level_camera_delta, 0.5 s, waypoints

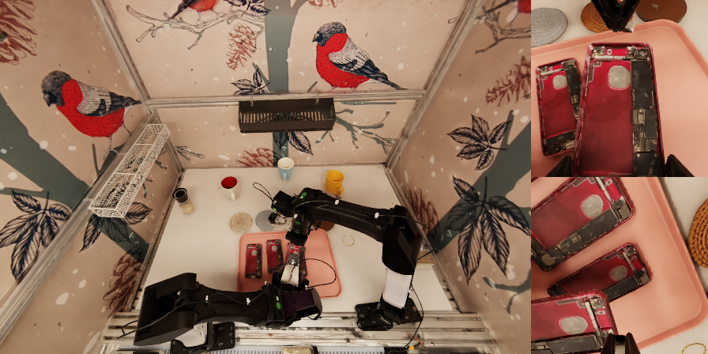R 88 747 362, 0 100 3, 48 -3 88, 8. L 56 775 245, 21 66 72, 96 -1 -27, 66. Camera 863, -3 74 67, 100 4 0

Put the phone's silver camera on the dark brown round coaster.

R575512595502503503496 L605517548495473497460
